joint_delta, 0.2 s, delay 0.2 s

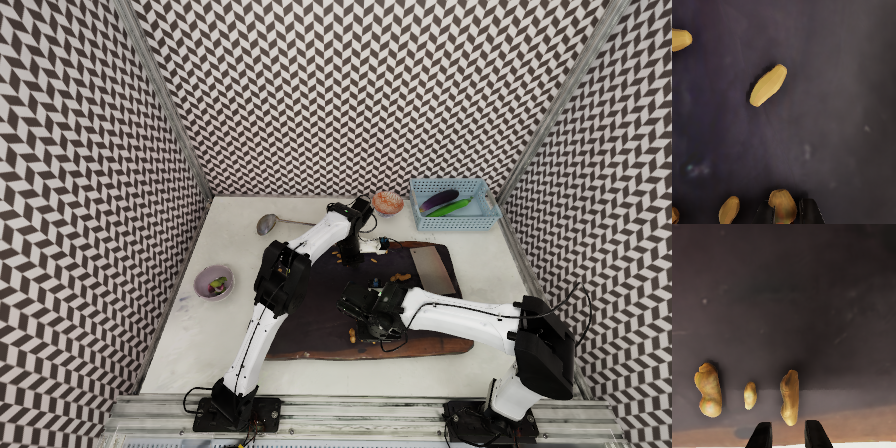R joints 62 99 71 -56 9 59, 180 -28 82, 17 0 -98, 3 -100 0, 20. L joints -33 138 121 -65 7 49, 413 16 48, 4 -18 -98, -99 -14 -2, 13. Camera -101 74 865, 63 0 -77, 1 -100 1

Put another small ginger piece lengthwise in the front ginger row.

R496499496502500495499 L491460512453490427487
